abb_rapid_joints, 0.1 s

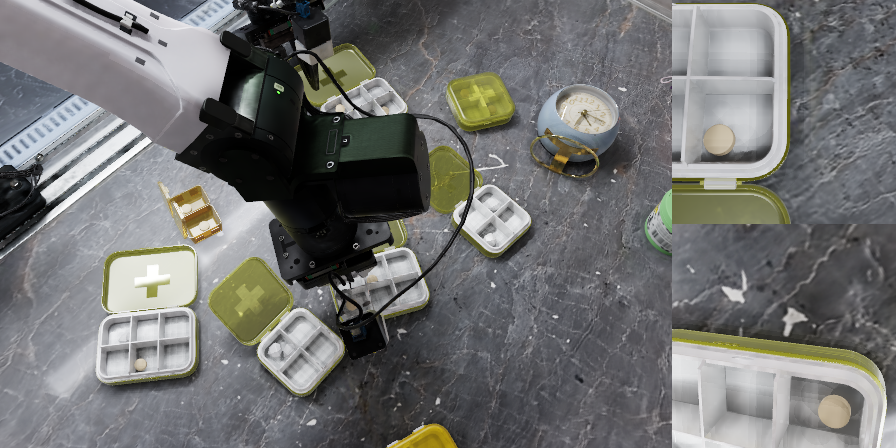R joints 37 115 77 -35 0 68, 348 -45 39, 24 17 -96, -49 -83 -27, 11. L joints -79 77 21 -15 -35 -59, 130 107 17, 60 -15 -79, -26 -97 -1, 25. Camera 484 -221 569, -31 34 -89, 74 67 0
T_ROB_R: MoveAbsJ [36.7,114.8,77.1,-35.1,0.0,68.0], vmax, fine, tool0;
T_ROB_R: g_MoveTo 11.2;
T_ROB_L: MoveAbsJ [-79.1,77.1,20.6,-15.3,-34.6,-58.5], vmax, fine, tool0;
T_ROB_L: g_MoveTo 25.2;

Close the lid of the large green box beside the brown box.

T_ROB_R: MoveAbsJ [36.7,116.5,76.6,-35.6,0.1,68.0], vmax, fine, tool0;
T_ROB_R: g_MoveTo 4.9;
T_ROB_L: MoveAbsJ [-78.9,78.1,20.7,-14.7,-33.5,-58.0], vmax, fine, tool0;
T_ROB_L: g_MoveTo 26.0;
